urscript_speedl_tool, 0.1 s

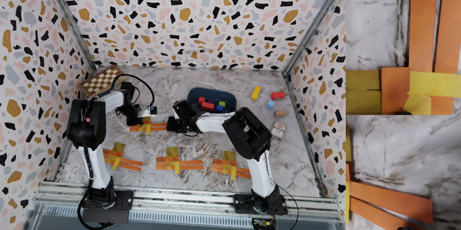R -39 878 487, -57 77 28, 82 56 12, 0. L -175 873 515, 32 95 4, 12 1 -99, 0. Camera 893, -2 84 54, 100 2 0

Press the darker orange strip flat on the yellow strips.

speedl(in_tool([-0.003, -0.004, 0.002, 0.00, 0.00, 0.00]), a=5) # right
rq_move(255) # right
speedl(in_tool([0.005, -0.012, -0.119, -0.15, -0.07, -0.05]), a=5) # left
rq_move(255) # left
